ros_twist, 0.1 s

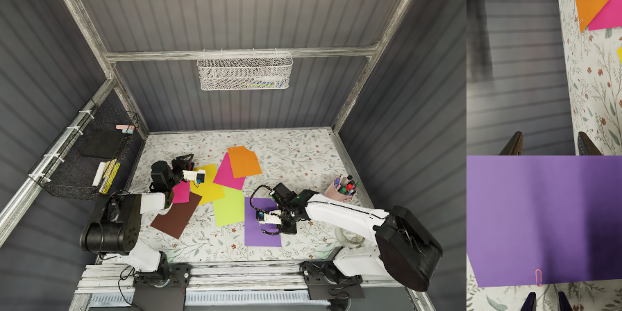R 164 -147 36, 2 15 -99, 99 -11 0, 20. L 429 227 147, 87 -43 -24, -22 10 -97, 47. Camera -79 23 821, 62 2 -79, -1 -100 -3

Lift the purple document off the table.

right_twist: {linear: {x: -0.036, y: 0.034, z: -0.025}, angular: {x: 0.01, y: -0.01, z: 0.15}}
right_gripper: {position: 0.019}
left_twist: {linear: {x: 0.000, y: 0.000, z: 0.000}, angular: {x: 0.00, y: 0.00, z: 0.00}}
left_gripper: {position: 0.046}
